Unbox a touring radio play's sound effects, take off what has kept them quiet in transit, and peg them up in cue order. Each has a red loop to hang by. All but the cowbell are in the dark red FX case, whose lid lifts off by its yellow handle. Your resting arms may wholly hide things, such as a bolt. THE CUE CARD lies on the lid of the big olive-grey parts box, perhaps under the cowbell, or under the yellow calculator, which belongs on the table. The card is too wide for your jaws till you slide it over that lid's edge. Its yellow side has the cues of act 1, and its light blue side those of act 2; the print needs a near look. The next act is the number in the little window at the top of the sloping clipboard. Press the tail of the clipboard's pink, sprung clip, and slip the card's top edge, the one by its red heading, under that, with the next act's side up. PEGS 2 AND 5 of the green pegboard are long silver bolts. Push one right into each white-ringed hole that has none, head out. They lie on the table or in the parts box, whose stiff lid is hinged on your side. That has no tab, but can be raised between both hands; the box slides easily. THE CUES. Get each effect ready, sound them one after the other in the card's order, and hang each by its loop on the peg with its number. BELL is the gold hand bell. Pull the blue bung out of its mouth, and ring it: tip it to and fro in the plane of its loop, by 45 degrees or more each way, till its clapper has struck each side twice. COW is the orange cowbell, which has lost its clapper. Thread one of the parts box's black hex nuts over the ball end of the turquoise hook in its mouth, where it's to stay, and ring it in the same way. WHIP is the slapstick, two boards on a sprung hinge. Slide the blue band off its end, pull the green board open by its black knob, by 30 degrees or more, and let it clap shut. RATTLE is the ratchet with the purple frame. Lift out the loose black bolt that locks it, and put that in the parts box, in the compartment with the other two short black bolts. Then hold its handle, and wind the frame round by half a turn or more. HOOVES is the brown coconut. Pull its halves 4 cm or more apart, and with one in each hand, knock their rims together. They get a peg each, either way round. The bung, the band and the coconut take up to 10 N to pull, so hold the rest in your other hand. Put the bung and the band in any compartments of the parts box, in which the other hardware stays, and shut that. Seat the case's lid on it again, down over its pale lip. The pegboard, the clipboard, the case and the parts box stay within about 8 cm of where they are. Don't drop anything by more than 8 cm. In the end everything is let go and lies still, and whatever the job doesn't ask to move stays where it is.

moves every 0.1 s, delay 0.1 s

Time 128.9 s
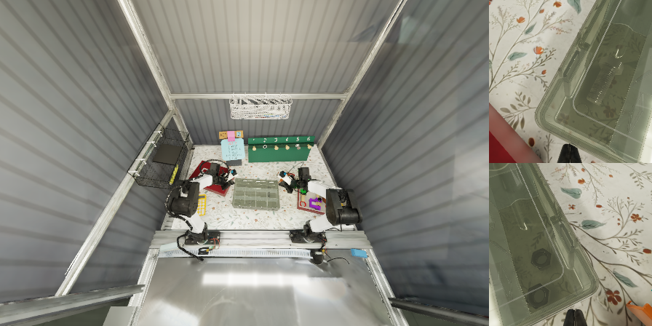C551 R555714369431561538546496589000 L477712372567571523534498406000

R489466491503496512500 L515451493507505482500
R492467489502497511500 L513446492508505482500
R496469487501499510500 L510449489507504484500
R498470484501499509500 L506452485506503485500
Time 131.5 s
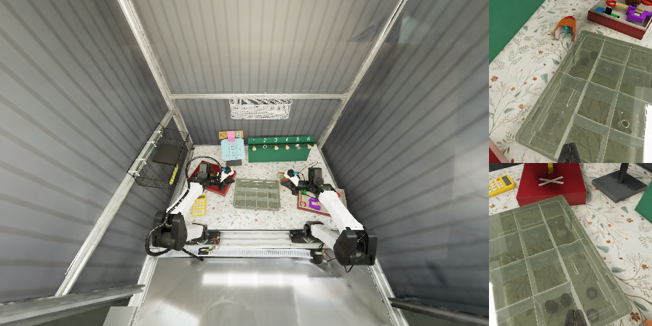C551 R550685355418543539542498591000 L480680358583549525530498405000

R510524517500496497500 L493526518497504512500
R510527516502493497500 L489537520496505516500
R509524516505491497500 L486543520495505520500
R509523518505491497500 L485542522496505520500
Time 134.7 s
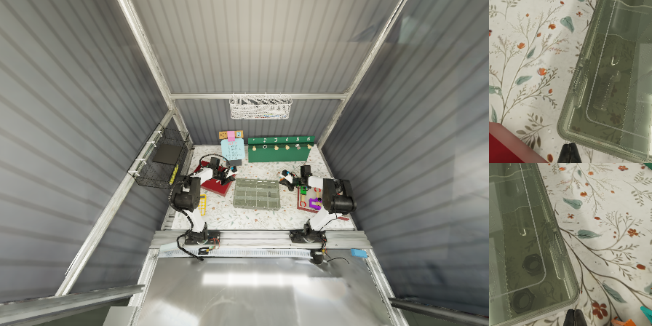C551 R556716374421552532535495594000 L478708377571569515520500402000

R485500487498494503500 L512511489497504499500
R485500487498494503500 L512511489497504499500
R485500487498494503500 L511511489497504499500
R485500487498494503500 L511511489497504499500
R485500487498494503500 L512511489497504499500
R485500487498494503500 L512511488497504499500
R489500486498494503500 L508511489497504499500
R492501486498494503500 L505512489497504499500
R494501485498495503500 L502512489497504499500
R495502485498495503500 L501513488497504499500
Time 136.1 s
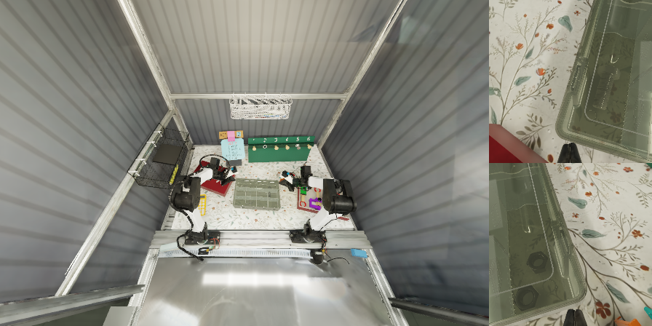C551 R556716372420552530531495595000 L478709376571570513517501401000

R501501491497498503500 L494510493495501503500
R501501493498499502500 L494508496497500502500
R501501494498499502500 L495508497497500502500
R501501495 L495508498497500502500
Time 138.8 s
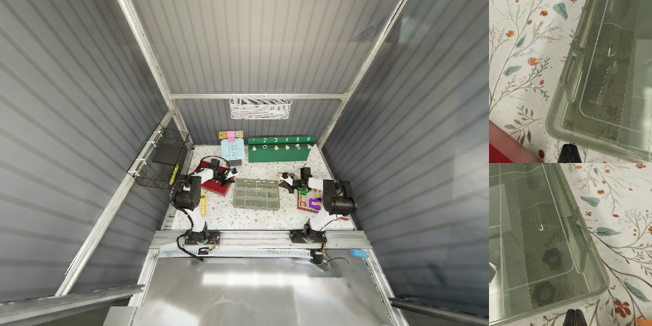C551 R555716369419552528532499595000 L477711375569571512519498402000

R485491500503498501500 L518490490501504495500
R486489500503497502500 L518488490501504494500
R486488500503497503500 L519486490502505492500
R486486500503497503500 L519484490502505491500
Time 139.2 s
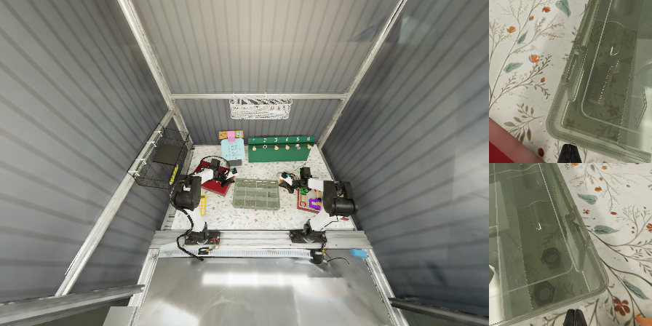C551 R555716369421553529534499594000 L477712375569572512521497402000

R486483500504497504500 L519482490503504489500
R486481500504497504500 L519479490503504488500
R486478499505497505500 L519477490503504486500
R486476499505498505500 L519473490503504484500
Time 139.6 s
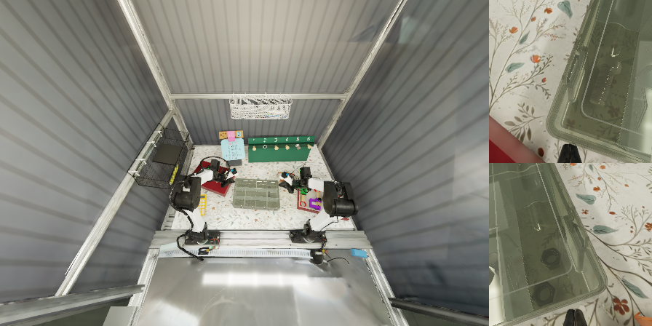C551 R555716369421554530535500594000 L477712375569571514522498403000

R485475498505498505500 L519470490504504481500
R486473498504498506500 L519466489505504479500
R486472497504498506500 L520463489505504478500
R487470496504499506500 L520459489505504480500
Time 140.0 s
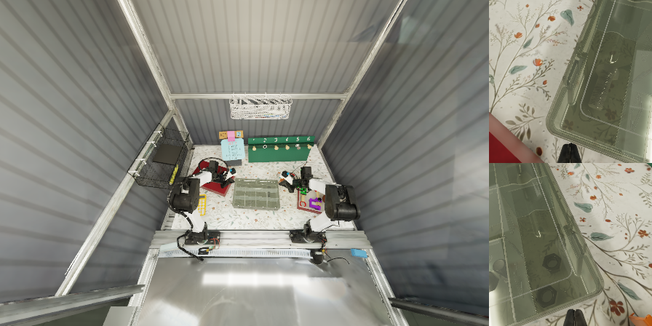C551 R555712369421553533538498593000 L477710374573565518526498403000

R487468494504500506500 L519456489505504482500
R490469493503501506500 L516455488505503485500
R494473492501503505500 L512459487504501488500
R496473490500504505500 L509463484503499491500
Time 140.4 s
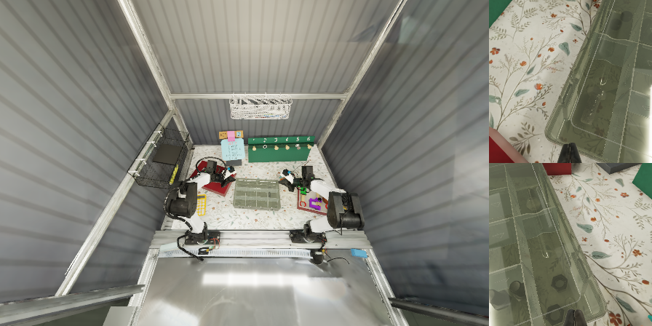C551 R552704368419548535538496592000 L479701373580557520526498403000

R496473488500504504500 L507466483502499492500
R496472486500504504500 L506466481502499492500
R496473485500504504500 L506468481501499493500
R496475483499503503500 L505470477500500494500
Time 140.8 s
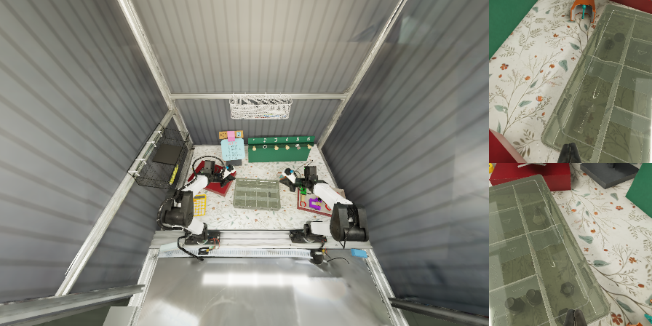C551 R552694364420544540543496590000 L480691369581552526530500405000

R495477482 L505472476499501495500
R495479482 L505476474499502496500
R495480483 L505480473498503497500
R496485490 L505487478497503497500
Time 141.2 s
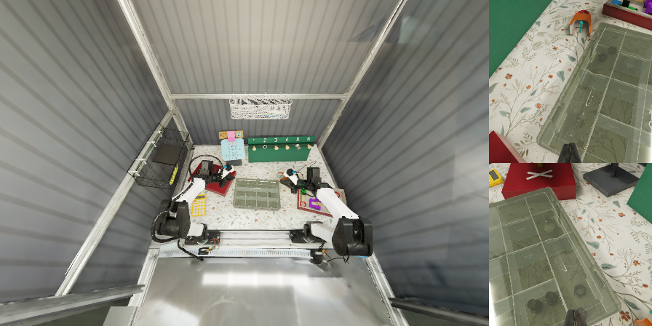C551 R551689359419543541544497590000 L480684366582550528532502405000

R497488496 L505493484497503497500
R498490501 L505496488498503497500
R498490503 L505496490499503497500
R498489504504500500500 L505495491499503497500
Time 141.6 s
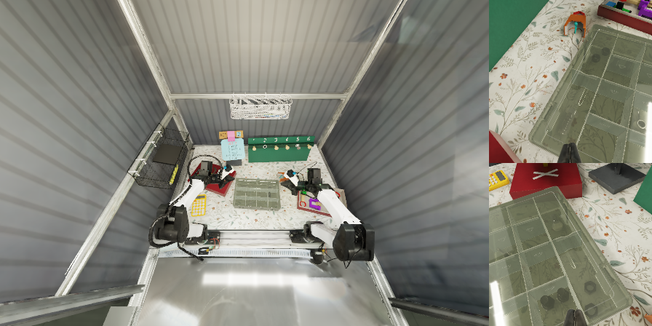C551 R551689356419544539544501590000 L480682363582551527531500405000

R498488505504500500500 L505495491500503497500
R498489505504500500500 L505495492500502497500
R499490505504500500500 L504496494
R500495503503500499500 L502498498
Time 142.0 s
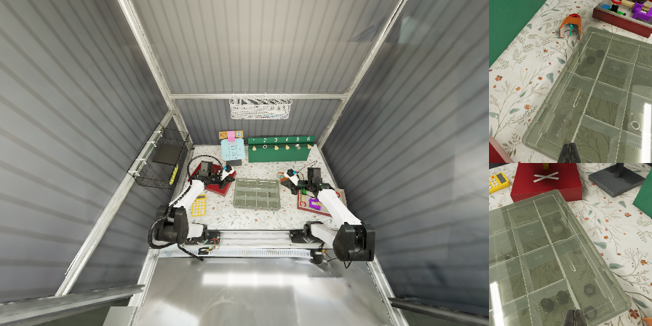C551 R551687356419543540544500590000 L481682361583549525530498405000

R500498503
R500499502
R500500502 L500500502
R501500502 L500500502
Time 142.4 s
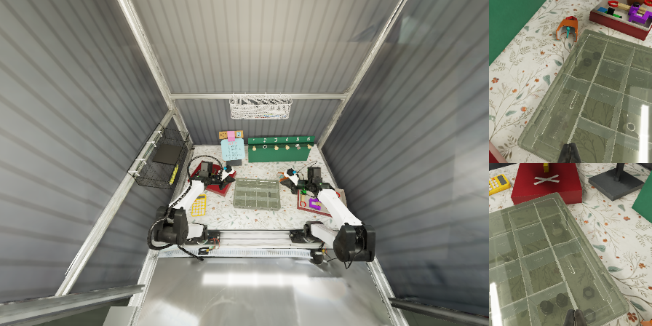C551 R550686357419543540543498590000 L481681360584548524529498404000

L500500502
hold
hold
hold
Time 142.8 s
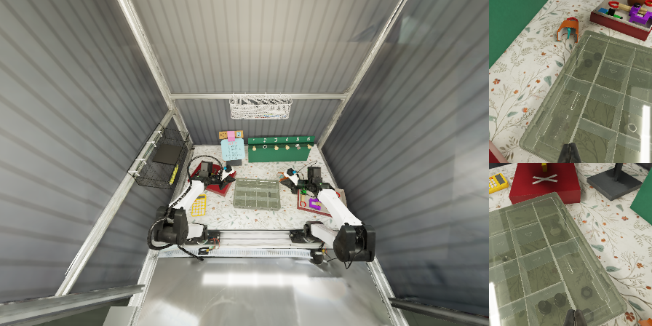C551 R550686357419543540544498590000 L481681361584548525529498404000

hold
R505512507500498499500 L495512508498502507500
R511524515499495498500 L492523515497504513500
R511525515498495498500 L492523515497504513500
R512527515499494498500 L488526517497505517500
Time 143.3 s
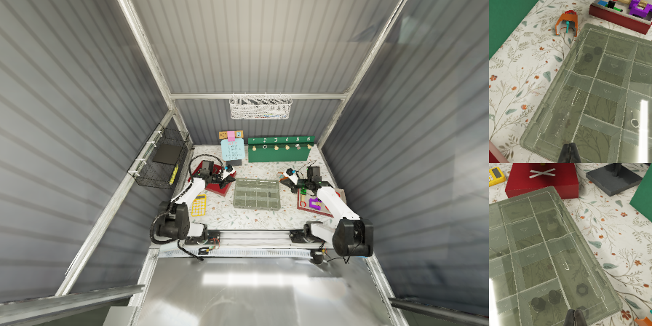C551 R552690360420546539543498590000 L481685363583552521527497404000

R511525514501491499500 L485528517497505520500
R511524513501491499500 L484528519497505520500
R511530513499491499500 L482534518496505521500
R509530508499491500500 L481536516495506522500
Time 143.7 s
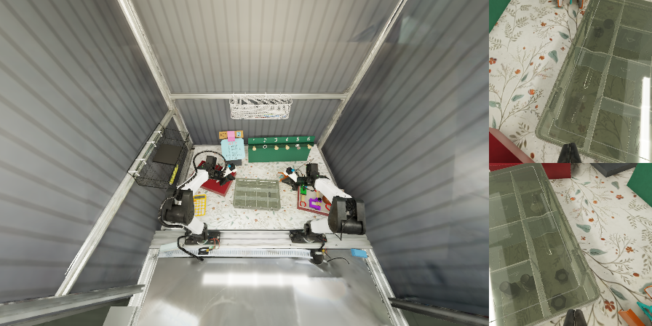C551 R557699367420550534538496593000 L479692369575564515521498402000

R506523505499493501500 L484528513496504518500
R503523500498495502500 L487527508497504514500
R500520498498496503500 L490525503498503510500
R499520499498497503500 L493523503498503508500
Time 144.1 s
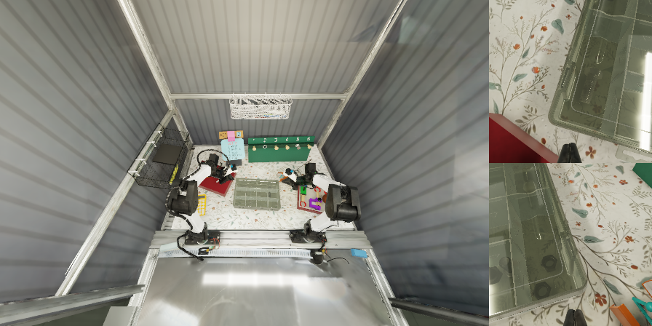C551 R559708371420552530532495595000 L476701373566574510517498402000

R498520497497497504500 L496521503499502505500
R497516495498498504500 L498518503500501503500
R496515493497499504500 L499516502
R495514491497499504500 L499518499499501502500
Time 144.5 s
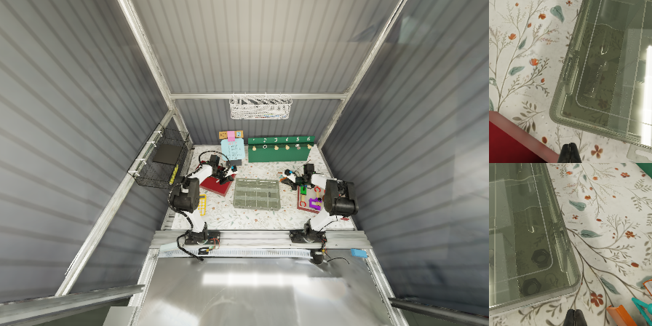C551 R559711373420552529530493595000 L476705374565575509516498401000

R495517488495499504500 L499518499499500501500
R495517487493499504500 L499517499
R495515486493499504500 L499513498
R495512486493499504500 L499509499
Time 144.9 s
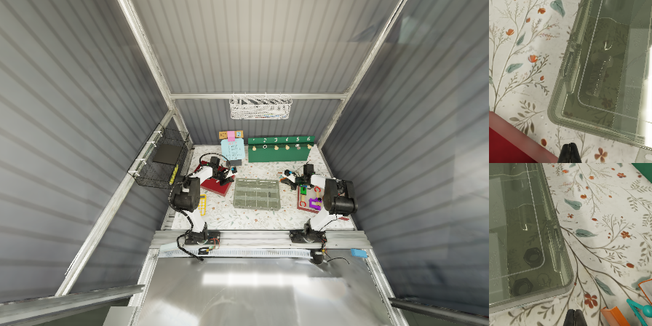C551 R559713374420552531530490595000 L476708374565575510516499401000

R493511485493499504500 L501509498498500498500
R490511485492499505500 L504510497498501494500
R491511485492500505500 L504510496497501495500
R493511485492500504500 L503507497497501496500
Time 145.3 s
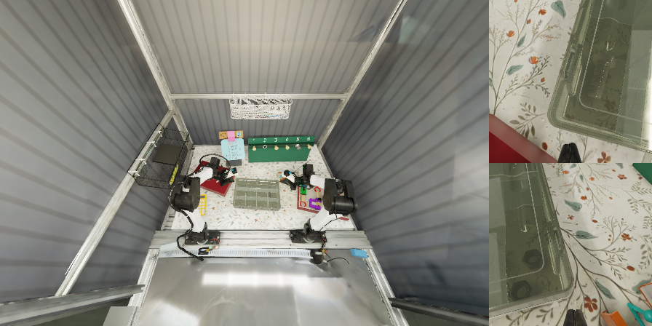C551 R558713374420551531530489595000 L477710374568573511516500401000

R496511485492500504500 L502504498497500497500
R496510485492500504500 L501503497497500498500
R496510485492500504500 L500504496497500499500
R496510485492500504500 L499505496496500499500
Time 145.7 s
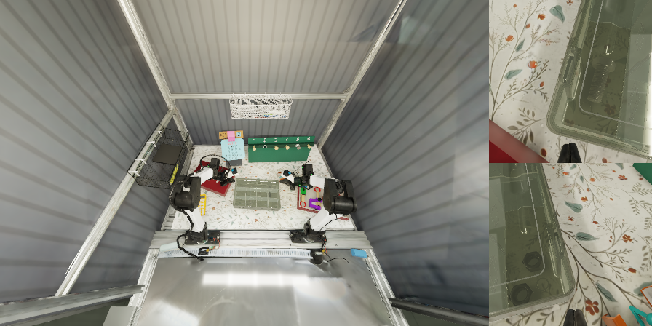C551 R558714374420551531530490595000 L477710375569572511515501401000

R496508487493499503500 L499505496496500499500
R497504492495499503500 L499504497497500500500
R498502494496499502500 L499502498
R499501496 L499500498
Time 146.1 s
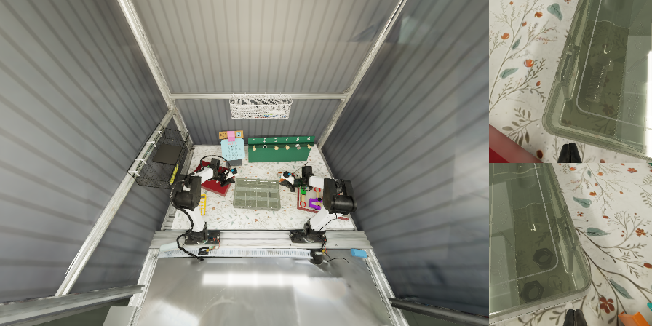C551 R557716371419551528530495595000 L477711374569571510515499401000

R499501497
hold
hold
hold
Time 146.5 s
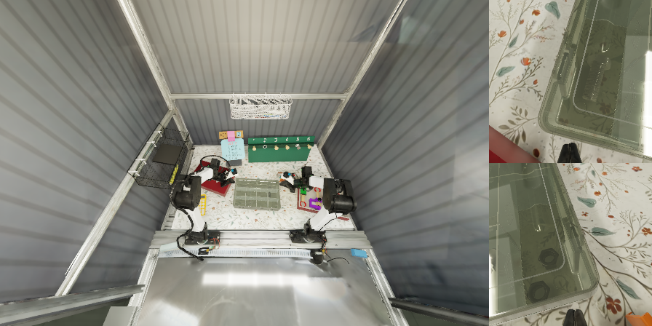C551 R557716370418550527530498595000 L477711373569572509515497401000

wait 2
R497500501 L503499501501500497500
R493500501 L507499501502500494500
R488497500 L512496499502500495500
R485494500 L517494497501500496500
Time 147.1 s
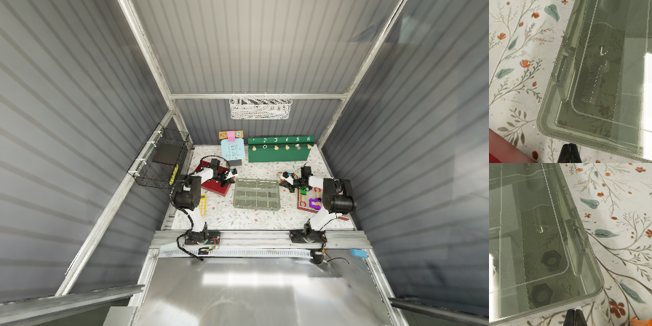C551 R555716370418550526529499596000 L478711373570571509516497401000

R480489498 L524487495502500497500
R474483497 L530481494503501496500
R472473499504500502500 L535472493505502493500
R468464500505499505500 L541464492506503488500
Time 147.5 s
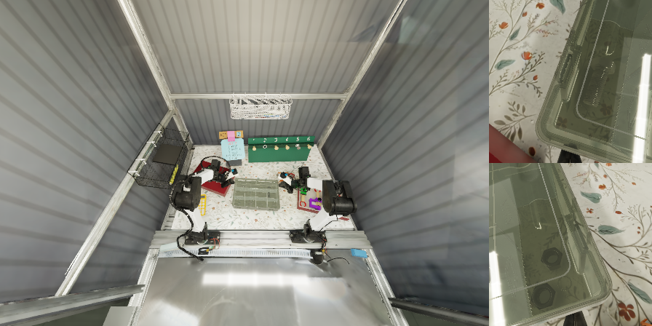C551 R554717368422556528534500594000 L477712373567573511522494403000

R469456498507498509500 L542456490508504480500
R470449497508497512500 L543449489511506472500
R474445493509496515500 L539443487512507471500
R478445491509496516500 L536439486511508471500
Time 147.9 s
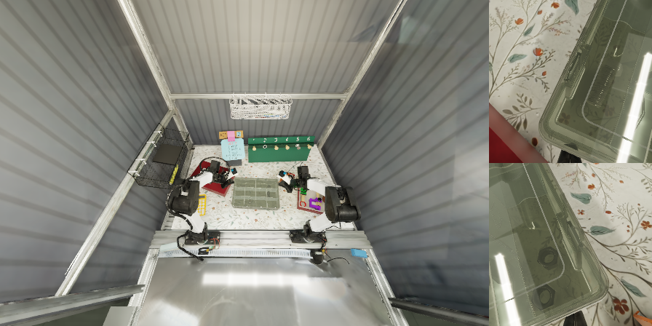C551 R553713369428560534542499591000 L477710373566572520532496406000

R484449488509495516500 L530437486511510473500
R489454487508495515500 L524439486510510476500
R491461489507494515500 L521448488510510479500
R492466492506494513500 L518458489509509482500
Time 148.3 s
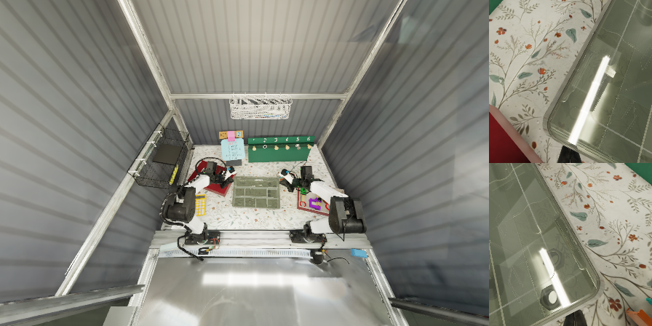C551 R554704367426555539545497589000 L477701371574563525535496406000

R493472494506495511500 L515467490507509486500
R492475496507495509500 L515472493507508488500
R492476498508495508500 L514475494507507490500
R492477500508495507500 L514477495507507492500
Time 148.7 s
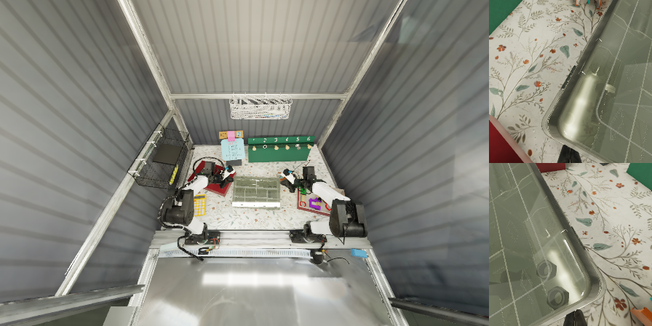C551 R554702365424552538545500589000 L478697370578557524533494406000

R492479501507495507500 L514478495507507493500
R493480501507496507500 L514478495507507493500
R493480501507496506500 L513479496507506493500
R494481501507496505500 L512481496507506493500
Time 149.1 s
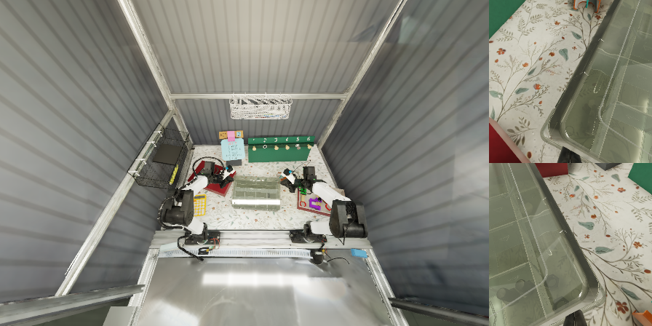C551 R553701365422550538544501590000 L478696370580556524533495406000

R495485502506497504500 L511485497505505495500
R496491503504498503500 L509492497503504496500
R498495503 L506497497501503498500
R499498503 L502500499
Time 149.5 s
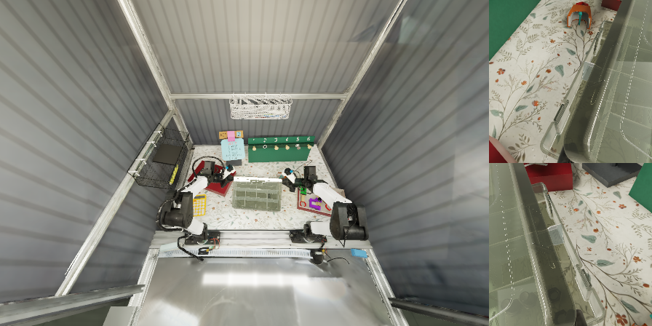C551 R551696365418543537541498591000 L482691369584549523527499404000

R501501502 L498503500
R502503502500502497500 L496504502499498502500
R503504502499502497500 L495505503499497503500
R503503502499502497500 L495505503499497503500
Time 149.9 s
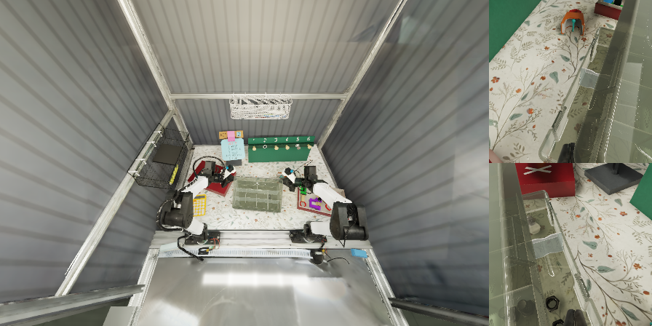C551 R551696365417542537540498592000 L483691368585548522525498403000

R503503502499502497500 L495505503499497503500
R503503502499502497500 L495505503499497503500
R502503502499502497500 L495505503499497503500
R502503502499502498500 L495505503499497503500
R503503501 L496505503499497503500
R503502501 L496504502499498502500
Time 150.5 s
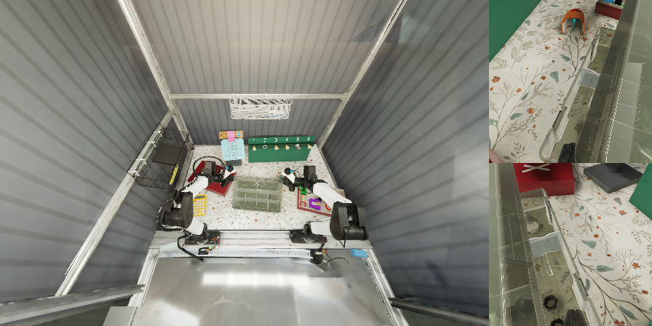C551 R550696365418543537540497592000 L483691368585548522526499403000

R503502501 L496504502
R503502501 L497503501
R502502500 L499502500
R502502500
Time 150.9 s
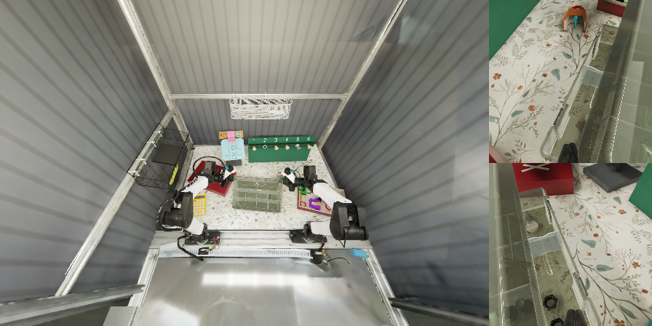C551 R551696365418543538540497591000 L482691368584549522527498404000

R502502500
hold
hold
R508501499 L493500501
R515501499 L485500502
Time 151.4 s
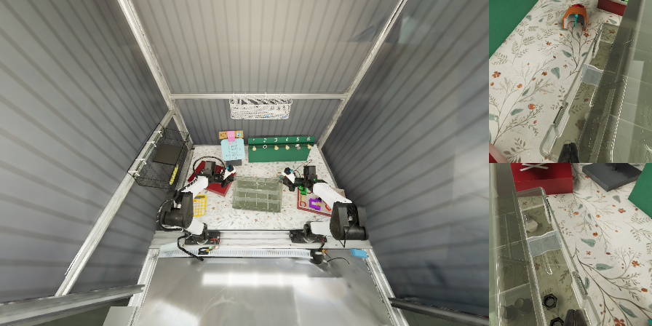C551 R551696365419544538541498591000 L482692368584550522527498404000

R525501499 L475500504
R528499499 L470498505
R525491495501497502500 L472485503501501497500
R521484490500496503500 L474475498500502496500
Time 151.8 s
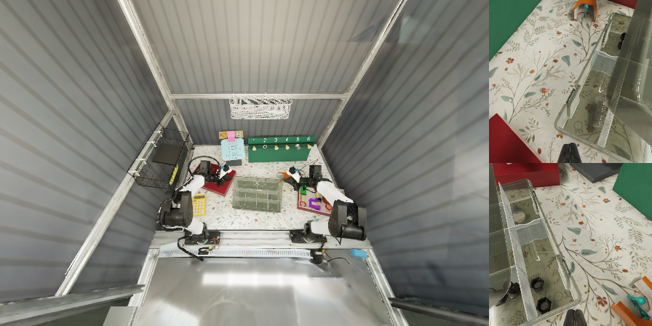C551 R560696367422546542545496589000 L473692370582552526531499405000

R515480488500496504500 L490463495496504494500
R512479488500496505500 L503454493493506493500
R505487488499496505500 L510463492493506493500
R499493489499496505500 L519468490489506492500
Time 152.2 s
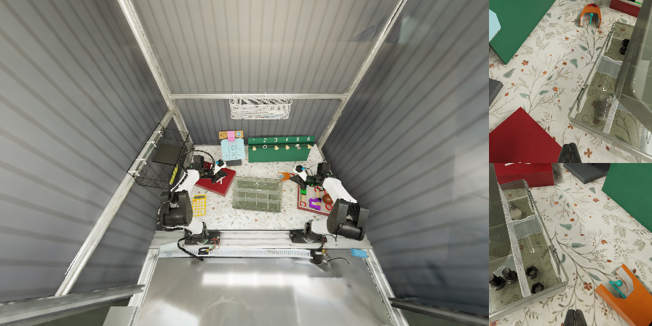C551 R568690367422546543546495589000 L468682372582551526531498405000

R496497491499496505500 L528473489484506492500
R496497494499497505500 L535468492482507491500
R496497496500497505500 L526475495485505492500
R497497497500498504500 L528481495481504492500
